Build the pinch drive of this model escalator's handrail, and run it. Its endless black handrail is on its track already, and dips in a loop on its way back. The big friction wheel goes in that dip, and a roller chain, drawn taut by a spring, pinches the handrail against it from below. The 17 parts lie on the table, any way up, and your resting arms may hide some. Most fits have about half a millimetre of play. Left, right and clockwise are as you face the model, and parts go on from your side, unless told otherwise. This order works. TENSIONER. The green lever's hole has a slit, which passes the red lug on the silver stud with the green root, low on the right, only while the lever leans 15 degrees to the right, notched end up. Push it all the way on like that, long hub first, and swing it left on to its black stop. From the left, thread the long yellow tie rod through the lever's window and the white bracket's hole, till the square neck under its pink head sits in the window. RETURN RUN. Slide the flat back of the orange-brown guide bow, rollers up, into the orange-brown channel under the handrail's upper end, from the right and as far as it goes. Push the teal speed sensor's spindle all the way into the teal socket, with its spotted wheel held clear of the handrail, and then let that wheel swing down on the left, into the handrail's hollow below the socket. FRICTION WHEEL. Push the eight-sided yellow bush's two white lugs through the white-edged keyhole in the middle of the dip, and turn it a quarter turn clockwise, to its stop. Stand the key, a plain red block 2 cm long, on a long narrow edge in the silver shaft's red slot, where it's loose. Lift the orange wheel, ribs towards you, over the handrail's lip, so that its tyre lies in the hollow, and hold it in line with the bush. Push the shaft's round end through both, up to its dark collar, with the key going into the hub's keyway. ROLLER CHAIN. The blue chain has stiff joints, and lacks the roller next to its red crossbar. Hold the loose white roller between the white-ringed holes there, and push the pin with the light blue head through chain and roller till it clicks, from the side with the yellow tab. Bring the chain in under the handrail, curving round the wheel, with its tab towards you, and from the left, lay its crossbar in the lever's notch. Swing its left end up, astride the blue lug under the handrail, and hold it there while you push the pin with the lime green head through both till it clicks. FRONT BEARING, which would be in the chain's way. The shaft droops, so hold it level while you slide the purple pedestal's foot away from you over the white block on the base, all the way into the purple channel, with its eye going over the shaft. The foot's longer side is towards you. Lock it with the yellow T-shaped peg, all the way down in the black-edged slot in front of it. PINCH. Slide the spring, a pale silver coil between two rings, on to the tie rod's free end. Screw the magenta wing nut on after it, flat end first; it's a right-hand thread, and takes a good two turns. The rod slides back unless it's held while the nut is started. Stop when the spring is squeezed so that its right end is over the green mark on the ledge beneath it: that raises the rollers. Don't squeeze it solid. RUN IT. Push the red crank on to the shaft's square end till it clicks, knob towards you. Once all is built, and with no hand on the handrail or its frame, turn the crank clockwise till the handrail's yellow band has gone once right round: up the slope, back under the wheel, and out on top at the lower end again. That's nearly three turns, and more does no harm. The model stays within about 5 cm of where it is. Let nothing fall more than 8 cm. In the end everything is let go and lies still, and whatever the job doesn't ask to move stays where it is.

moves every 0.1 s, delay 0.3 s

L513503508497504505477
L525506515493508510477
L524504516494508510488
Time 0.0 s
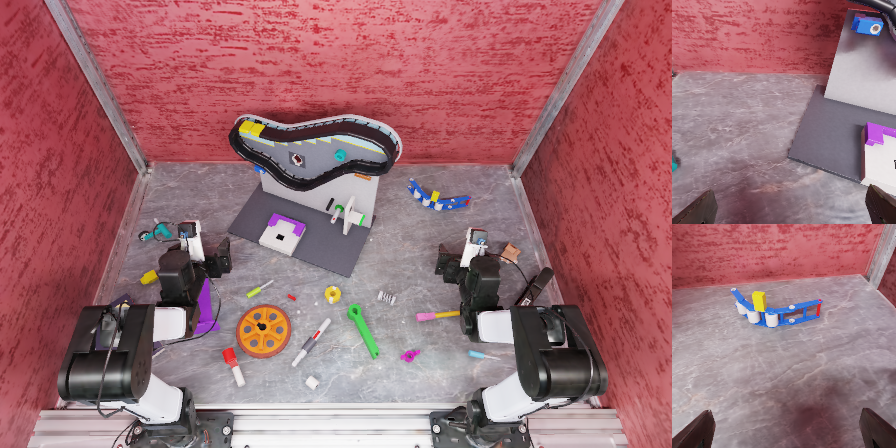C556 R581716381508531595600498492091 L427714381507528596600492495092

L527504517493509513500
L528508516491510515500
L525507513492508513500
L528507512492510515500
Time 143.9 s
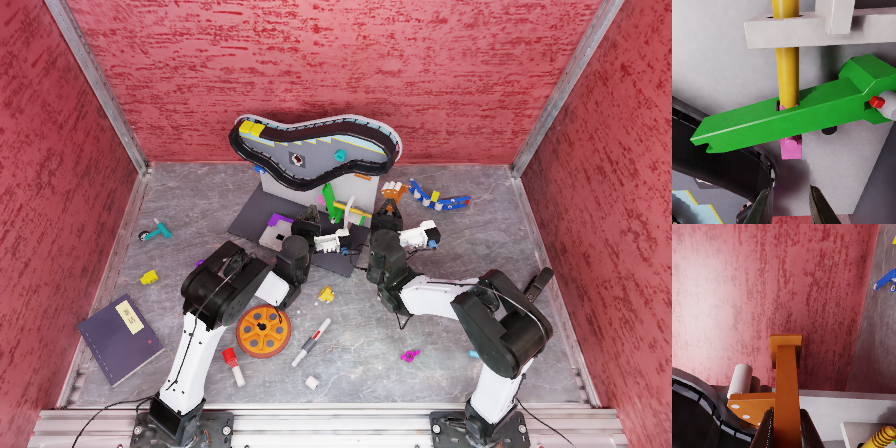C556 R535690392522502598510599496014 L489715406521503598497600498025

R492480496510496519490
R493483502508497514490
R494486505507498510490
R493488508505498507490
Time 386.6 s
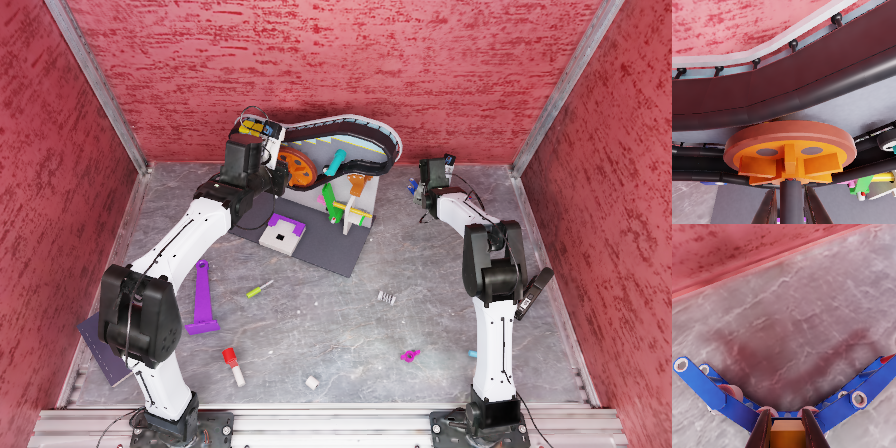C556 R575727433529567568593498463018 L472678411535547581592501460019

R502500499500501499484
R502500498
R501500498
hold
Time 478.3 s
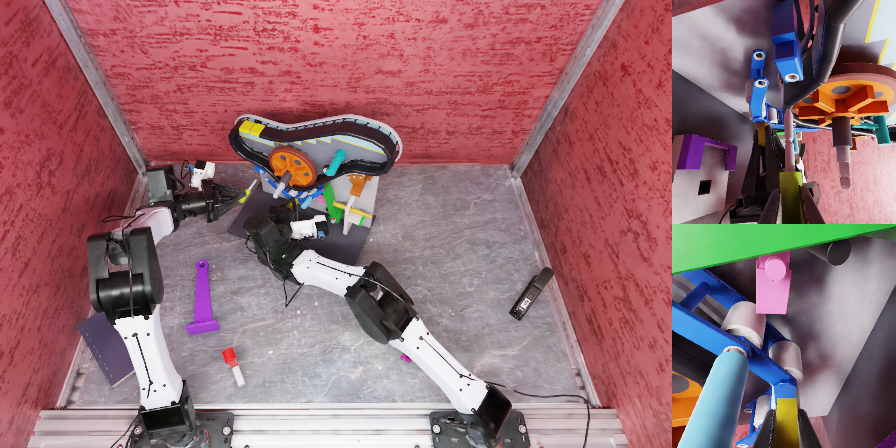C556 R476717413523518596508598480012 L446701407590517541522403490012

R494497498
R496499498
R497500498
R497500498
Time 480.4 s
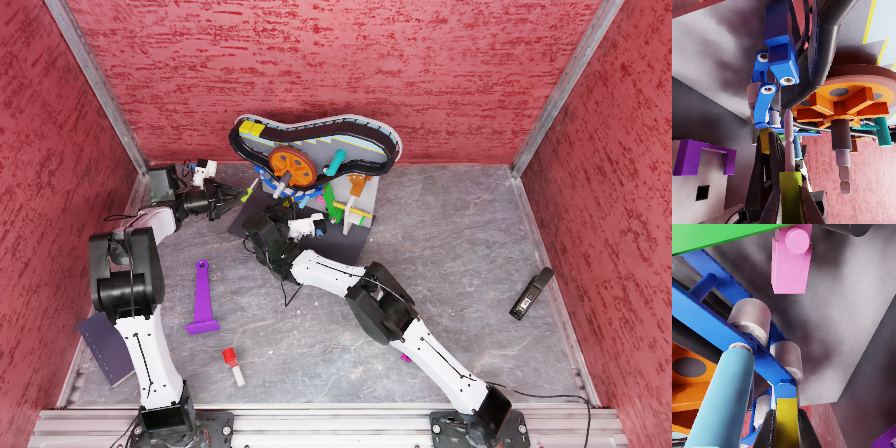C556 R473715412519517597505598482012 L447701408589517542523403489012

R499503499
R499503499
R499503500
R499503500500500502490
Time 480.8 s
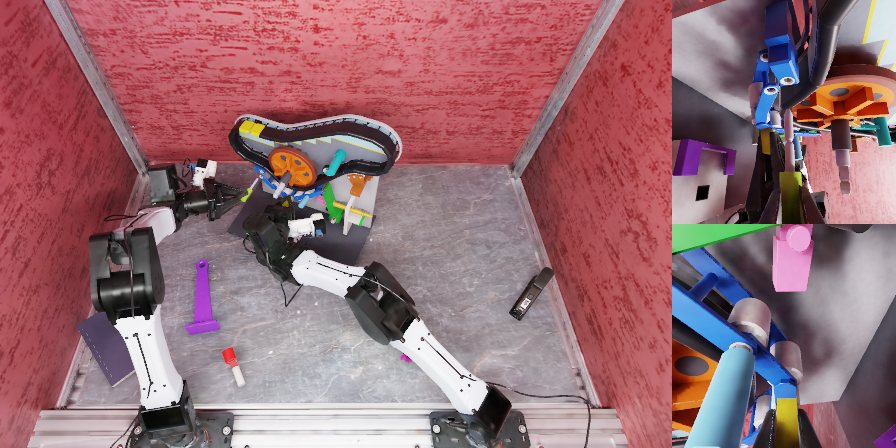C556 R473714412519517597504598482012 L447701408589517542523403489012

R499503500
R499502500
R499503500
R499502500
R499502500
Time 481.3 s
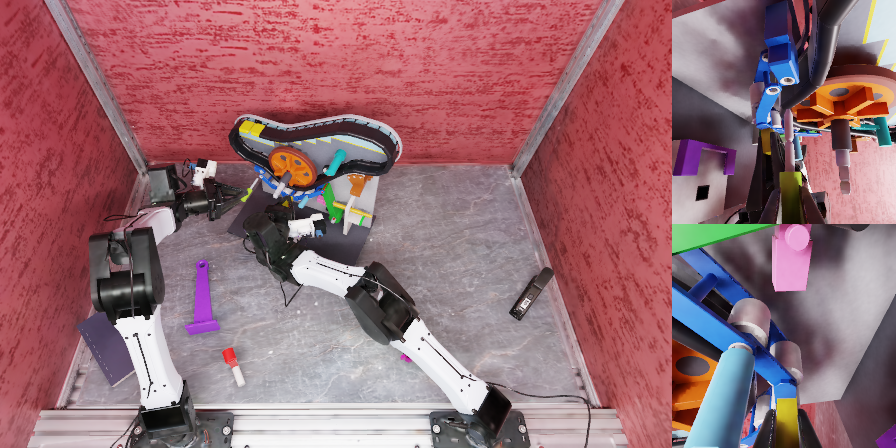C556 R473714412518516597503598483012 L447701408589517542523403489012

R499502500
R499502500
R499502500
R499502500
R500502501500500501490
R501502502
R502502503
R504502505
R503502505
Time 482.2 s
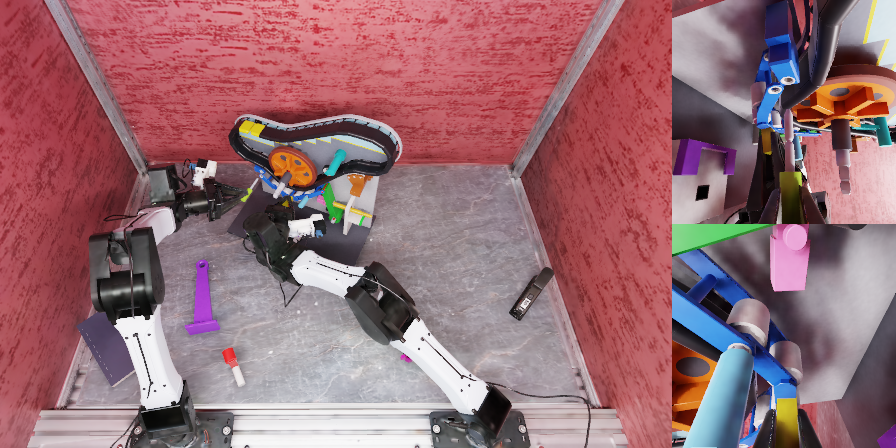C556 R473714412518516597502599483012 L447701408589517542523403489012

R503502505
R504501506
R504501506
R504501506
R504501507
R504501507
R504501506
R503501506
R503501506
R503501506
R503501505
R500500500
R500500500
hold
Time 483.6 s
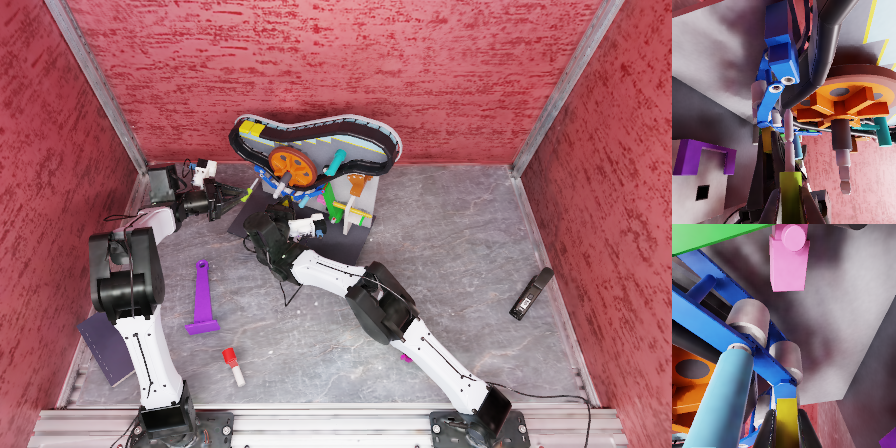C556 R473714413518516597501599483012 L447701408589517542523403489012

hold
R501504500498500496490
R502508499496500492490
R503511498495500489490
R504513498494499487490
R504513498495500488490
R503511498496500491490
R502509498497500494490
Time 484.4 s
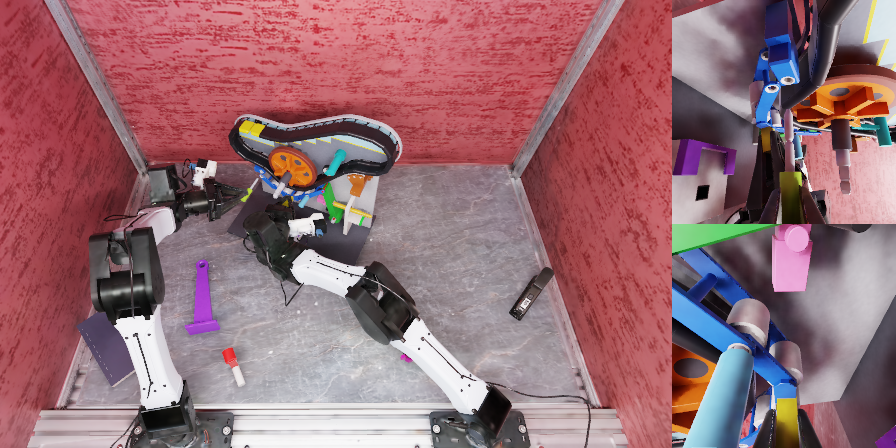C556 R473714412518517597504598482012 L447701408589517542523403489012

R501508498498500496490
R501507498498500497490
R501506498
R500506499499500498490
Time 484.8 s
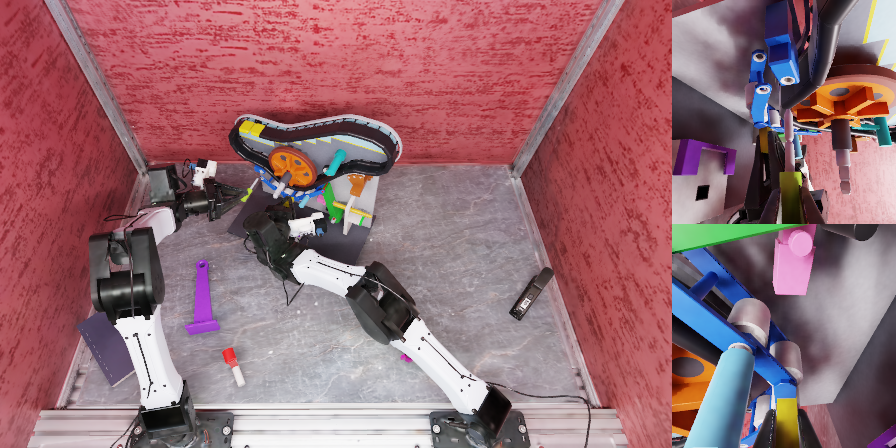C556 R474715412519518597508598480012 L447701408589517542523403489012

R500505499499500499490
R500504499
R500504499500500500490
R500503499
R500503499500500501490
R500504499
R500504498
R500504498
R500504499
R500504498
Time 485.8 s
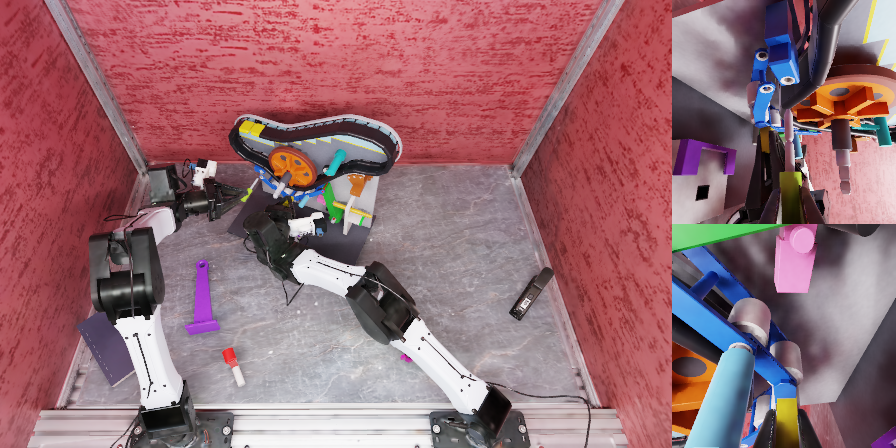C556 R473715413518517597507598481012 L447701408589517542523403489012

R500504498
R500504498
R500504498
R500504498
R500504499
R500504498
R500504498
R500504498
R500504498
R500504499
R500505498
R500504498
R500504498
R500504498
R500504498
R500504498
R500504498
R500505498
R500505498
R500504498499500501490
R500504498
R500504498500500502490
R499504498
R500504498
R500505497
R500505497499500501490
R500505497
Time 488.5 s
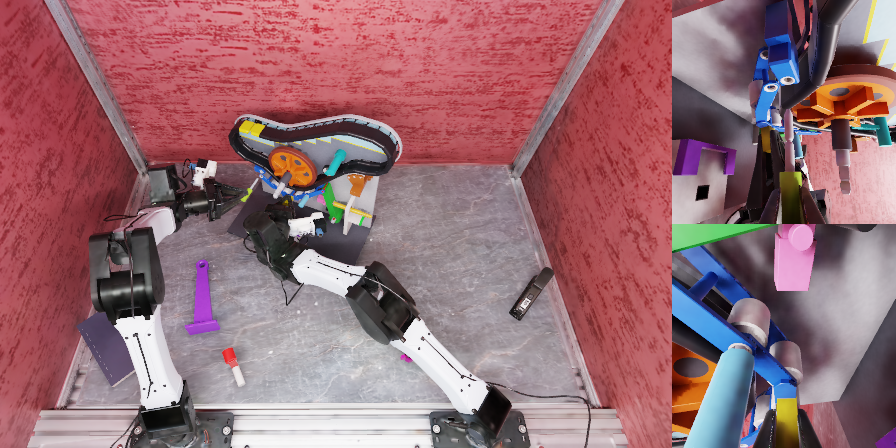C556 R473714413518517597505598482012 L447701408589517542523403489012

R500505497
R499505497
R499505497
R499505497499500500490
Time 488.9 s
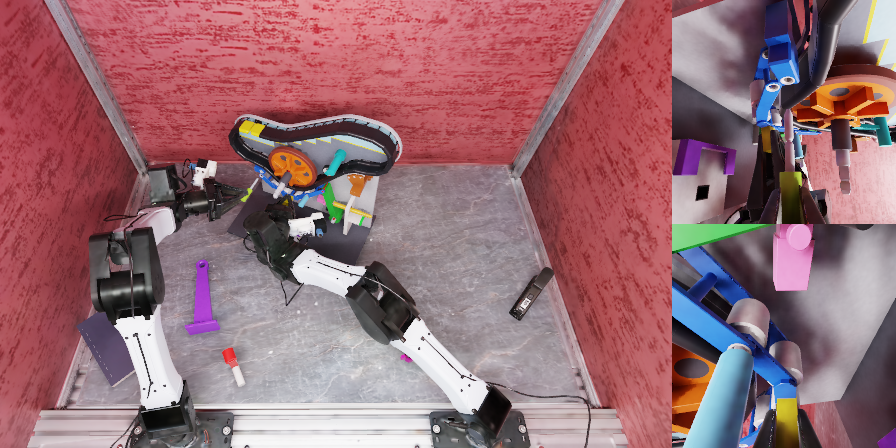C556 R473714413518517597503598482012 L447701408589517542523403489012

R499505497
R499505497
R499505497
R499505497
R500505498
R501504499499500501490
R501504500
R501504500
R500500500500500500490
hold
R501500499
R501499499
R502499498
R503499497
R503499498
R502499498
R502499498
R502499498
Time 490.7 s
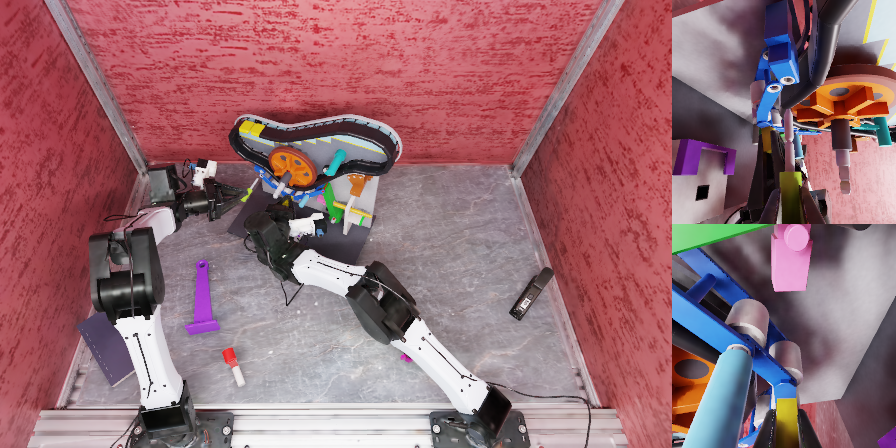C556 R473714413517517597502598482011 L447701408589517542523403489012

R502497499500501501490
R502496500501501502490
R502495501
R502493502501501503490
R502491503502501503490
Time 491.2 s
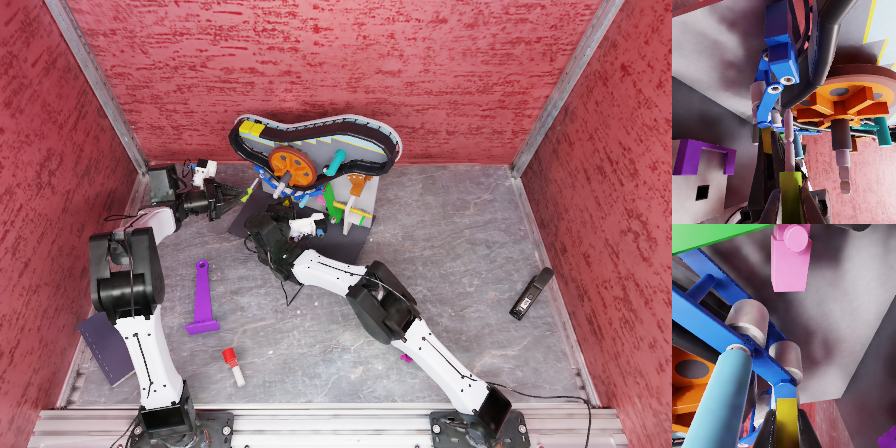C556 R473714412517517597502598482012 L447701408589517542523403489012

R502490504502501503490
R502488504502501503490
R502486505503501504490
R502485505503501504490
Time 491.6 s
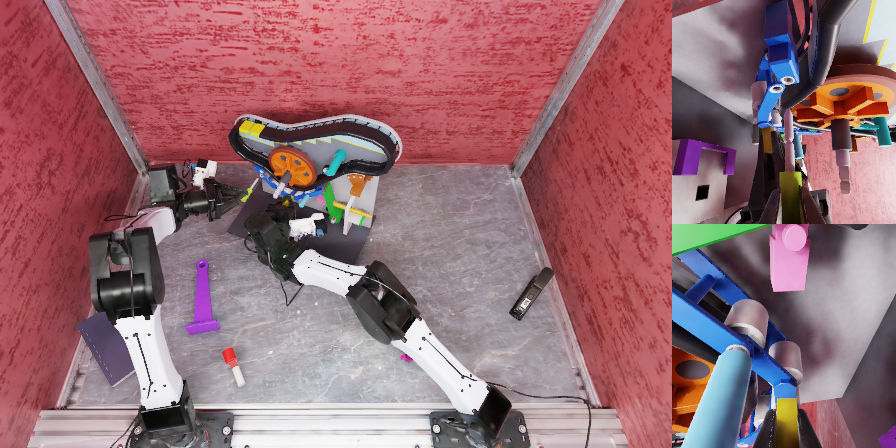C556 R473714412517517597501598482012 L447701408589517542523403489012

R501484505503501504490
R502484505503501504490
R502484505503501504490
R502485505503501504490
R501485505503501504490
R501488504502501503490
R500491503
R500495501501500501490
R500498501
R500501500500500499490
R501502500
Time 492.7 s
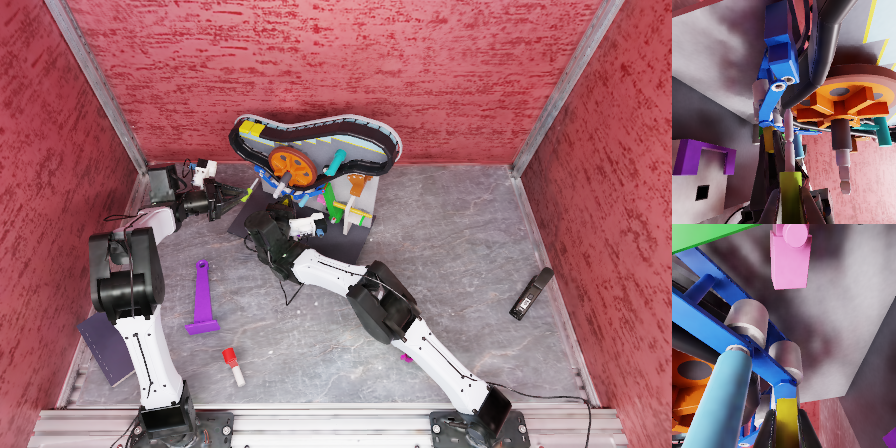C556 R473714413516517597499598483012 L447701408589517542523403489012

hold
hold
R500501500
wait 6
R500501500501500500490
hold
R500501500502500500490
R500501501504500499490
R500501500505500499490
R500501501506501500490
R499501500507501500490
R500501501508501500490
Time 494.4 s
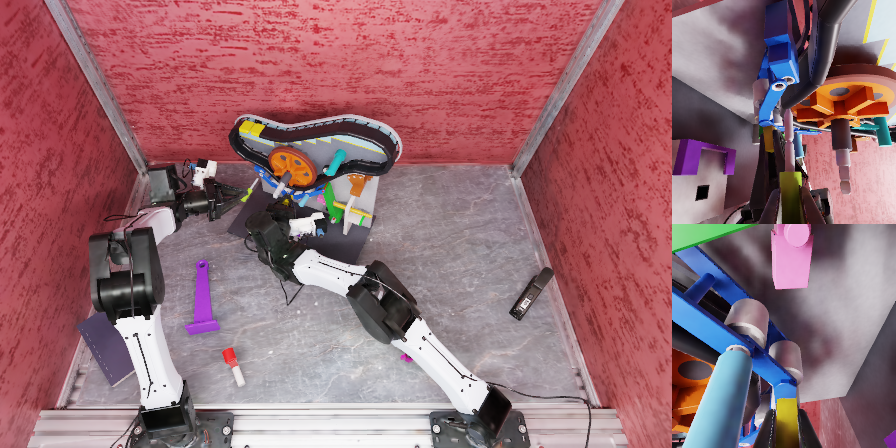C556 R473714413516516597500599484012 L447701408589517542523403489012

R501501500509501500490
R501501500510502500490
R501501500510502500490
R501501499507503500490
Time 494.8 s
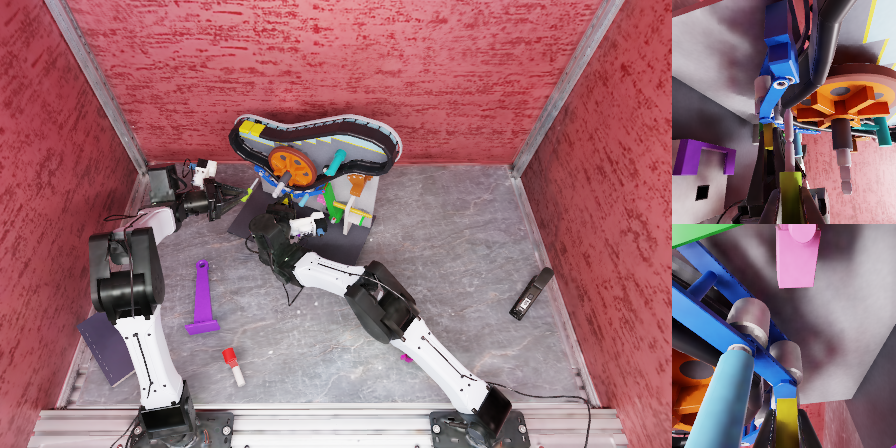C556 R473713414515511598501599488012 L447701408589517542523403489012

R500501497505503501490
R500500497503503501490
R500500497502503502490
R500500496501503502490
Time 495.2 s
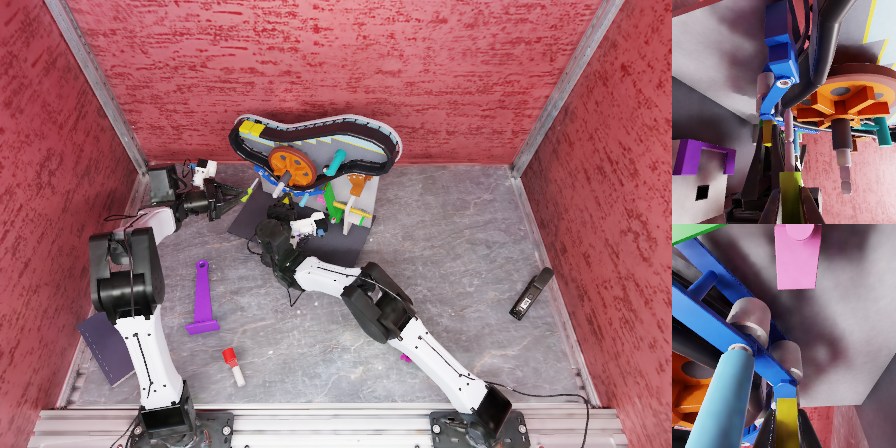C556 R473714415514503599501600497012 L447701408589517542523403489012

R500500496501503502490
R500500496501503502490
R500500496
R501501496
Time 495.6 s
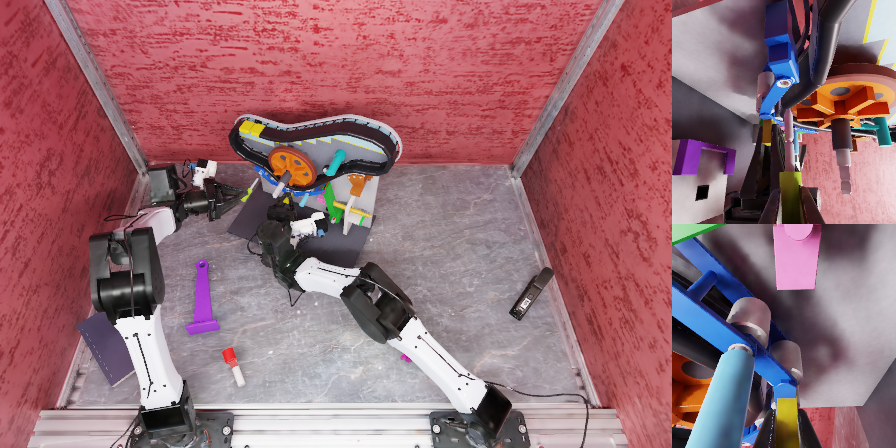C556 R473714415514501599501600499012 L447701408589517542523403489012

R501501497
R501501497
R501501497
R500500500500500500490
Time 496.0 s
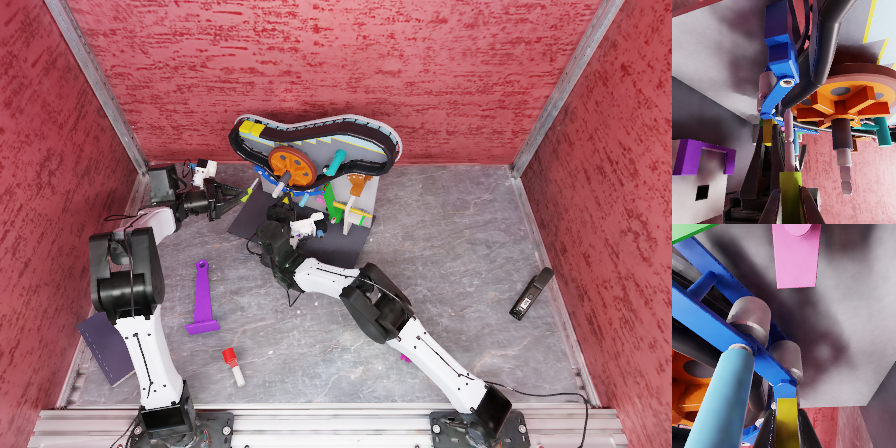C556 R473714415515500599500600500012 L447701408589517542523403489012

hold
hold
hold
L500500501
